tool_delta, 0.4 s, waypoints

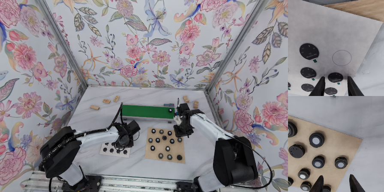R 221 738 310, -3 100 3, 98 3 20, 41. L -119 783 264, 0 100 10, 99 -1 12, 37. Camera 809, -1 76 65, 100 1 0

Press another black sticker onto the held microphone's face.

R493509522498511507499 L499499502500500500499
